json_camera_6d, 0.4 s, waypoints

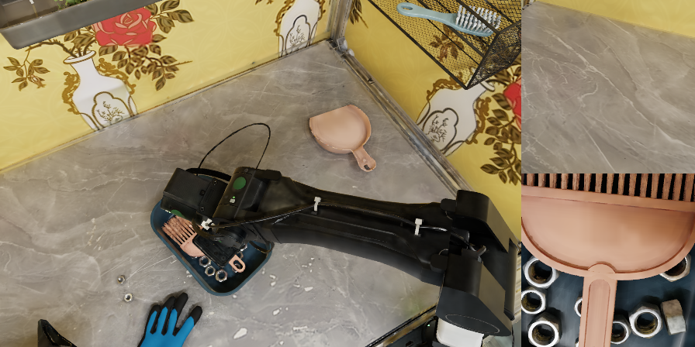R -64 116 644, -18 33 93, 64 -68 36, 51. L -385 278 568, -59 -59 55, 76 -63 15, 90. Camera 744, -2 -46 -89
{"right": {"position": [-0.064, 0.116, 0.644], "rotation": [-0.745, -0.662, 0.088, 0.643, -0.676, 0.361], "gripper": 0.051}, "left": {"position": [-0.385, 0.278, 0.568], "rotation": [-0.251, -0.507, -0.825, 0.765, -0.626, 0.152], "gripper": 0.090}}

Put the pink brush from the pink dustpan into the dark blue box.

{"right": {"position": [-0.039, 0.112, 0.612], "rotation": [-0.835, -0.527, -0.159, 0.429, -0.804, 0.413], "gripper": 0.068}, "left": {"position": [-0.385, 0.278, 0.568], "rotation": [-0.250, -0.507, -0.825, 0.765, -0.626, 0.153], "gripper": 0.090}}
